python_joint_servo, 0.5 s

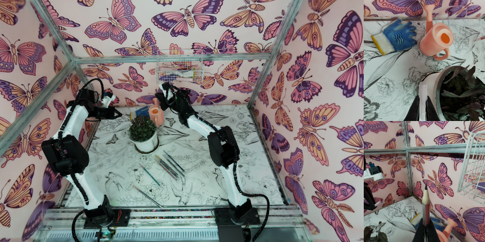R joints 30 127 105 25 -22 1, 539 77 305, 61 79 3, 79 -61 -1, 6. L joints 12 113 107 -57 37 16, 479 302 214, 47 -52 -71, -33 -85 41, 8. Camera -119 -64 864, 64 1 -77, -1 -100 -2
right.servo_j([0.528, 2.218, 1.826, 0.430, -0.391, 0.011])
right.gripper.move(0.006)
left.servo_j([0.207, 1.978, 1.869, -1.000, 0.646, 0.278])
left.gripper.move(0.008)

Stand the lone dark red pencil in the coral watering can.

right.servo_j([0.544, 2.449, 2.118, 0.368, -0.341, 0.000])
right.gripper.move(0.000)
left.servo_j([0.214, 2.214, 2.078, -1.188, 0.503, 0.368])
left.gripper.move(0.000)
